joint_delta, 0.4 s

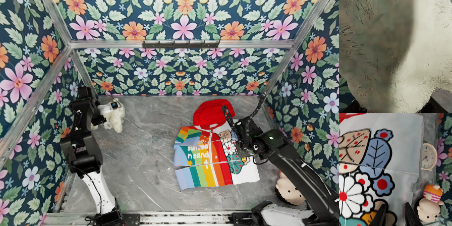R joints 27 71 72 -75 24 16, 247 -260 213, 41 -26 -87, 5 -95 31, 28. L joints 18 119 105 -48 6 83, 490 448 126, 46 5 -89, -81 -39 -44, 66. Camera -94 77 902, 61 -1 -79, -1 -100 0

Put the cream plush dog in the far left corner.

R535496560435595503472 L485667750430542577459
